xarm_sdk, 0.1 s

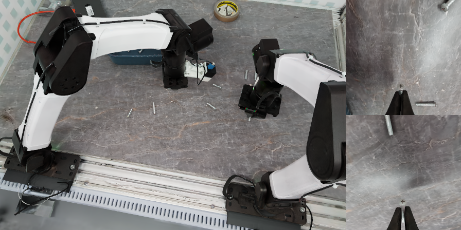R 240 -250 44, -1 0 -100, -15 -99 0, 4. L 292 -13 45, -1 1 -100, -97 -25 0, 4. Camera -112 -89 728, 41 8 -91, 18 -98 -1
right.set_servo_cartesian([239.7, -249.6, 44.3, 179.8, 0.8, -8.3])
right.set_gripper_position(36)
left.set_servo_cartesian([291.9, -12.9, 44.5, 179.9, 0.6, -75.7])
left.set_gripper_position(35)

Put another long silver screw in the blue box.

right.set_gripper_position(0)
left.set_servo_cartesian([292.4, -11.3, 59.1, 179.8, 0.8, -75.7])
left.set_gripper_position(0)
